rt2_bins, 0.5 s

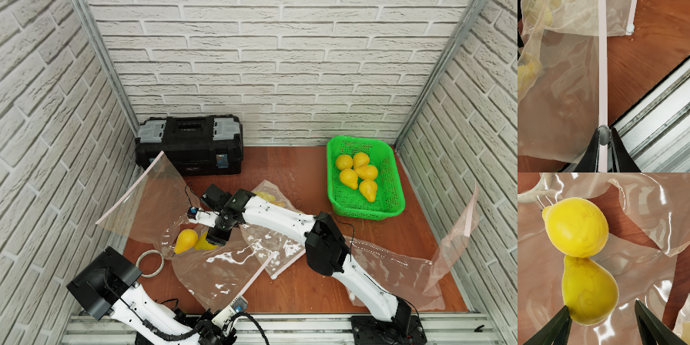R 282 209 55, 7 41 -91, 98 -21 -2, 68. L 36 157 52, 65 -23 -72, -61 -73 -32, 12. Camera -127 67 883, 63 -1 -78, -1 -100 0

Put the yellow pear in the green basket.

0 129 128 128 128 128 128 64 128 128 128 128 128 128 229
